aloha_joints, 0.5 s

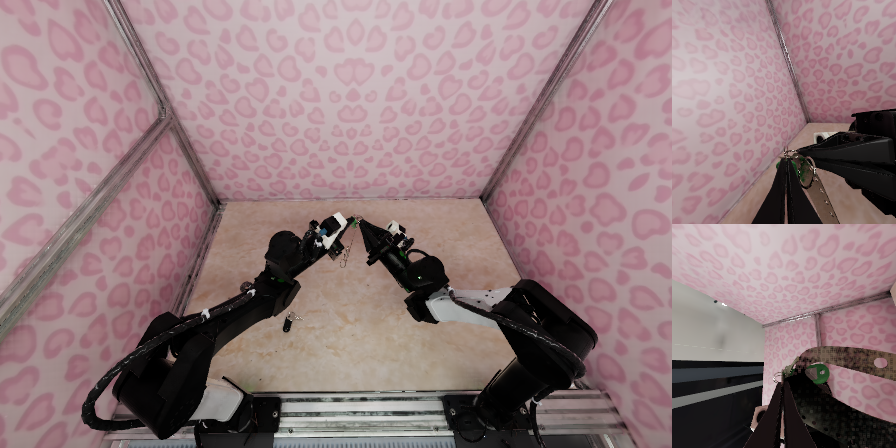R joints 37 99 42 80 -6 115, 364 -9 302, 67 64 39, 0 52 -85, 2. L joints -29 86 46 48 23 18, 368 27 310, 61 -78 14, -70 -62 -35, 1. Camera -49 60 800, 64 0 -77, -1 -100 -1
[-0.502, 1.495, 0.804, 0.846, 0.399, 0.307, 0.02, 0.638, 1.730, 0.735, 1.400, -0.100, 2.009, 0.02]

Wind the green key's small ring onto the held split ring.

[-0.469, 1.682, 0.766, 1.287, 0.493, 0.215, 0.00, 0.638, 1.729, 0.732, 1.398, -0.100, 2.009, 0.00]
